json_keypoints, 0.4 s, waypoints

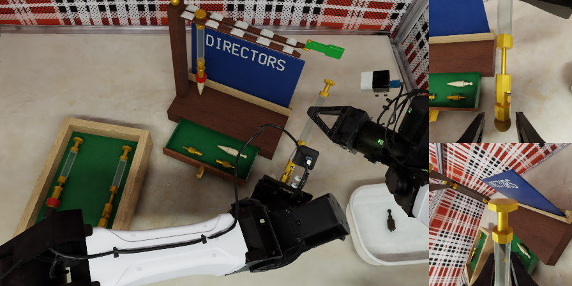R 354 -215 194, 65 71 -26, 24 -52 -82, 14. L 238 -150 132, 74 -25 -62, -39 -91 -11, 32. Camera -6 0 755, 47 -4 -88, -2 -100 3
{"right": {"points": [275.5, -300.2, 225.4, 349.5, -205.9, 207.8, 357.7, -223.5, 180.1]}, "left": {"points": [148.4, -120.0, 206.3, 227.5, -173.3, 129.0, 248.1, -125.9, 134.8]}}

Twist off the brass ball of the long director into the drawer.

{"right": {"points": [276.1, -300.9, 225.2, 351.7, -210.2, 201.6, 356.4, -220.6, 185.3]}, "left": {"points": [149.4, -121.5, 197.2, 228.1, -172.8, 119.0, 247.5, -130.5, 124.8]}}
